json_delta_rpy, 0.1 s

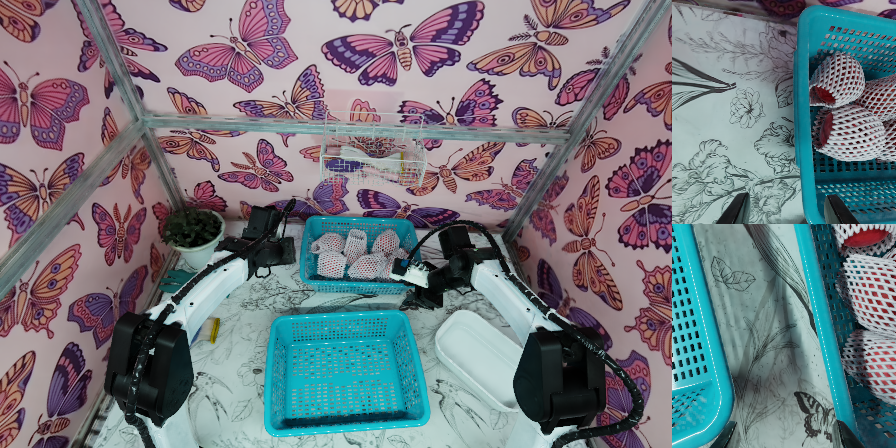R 402 -156 142, 17 53 -83, 98 -17 9, 51. L 487 171 183, 63 -19 -76, 0 -97 25, 43. Camera -43 31 870, 68 1 -73, 4 -100 3

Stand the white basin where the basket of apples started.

{"right": {"position": {"x": -2.9, "y": -14.1, "z": -1.9}, "rotation": {"roll": 0.3, "pitch": 0.8, "yaw": -1.9}}, "left": {"position": {"x": -0.5, "y": -0.6, "z": 1.7}, "rotation": {"roll": -0.1, "pitch": -0.2, "yaw": -0.3}}}
